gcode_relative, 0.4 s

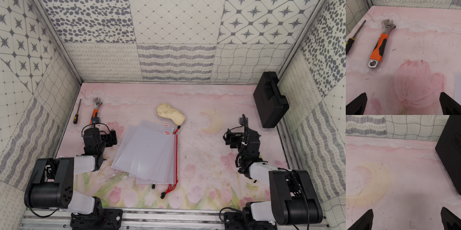R 369 -294 99, 90 -3 -43, 1 -100 8, 84. L 363 346 67, 83 18 -53, 18 -98 -5, 94. Camera -122 -17 946, 56 3 -83, 3 -100 -1

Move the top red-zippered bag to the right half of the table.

T1 G91 G1 X-35.3 Y34.2 Z-5.3 A-6.2 B8.8 C11.8 S72.9
T2 G91 G1 X-17.4 Y17.3 Z3.0 A-1.1 B4.6 C0.2 S87.2
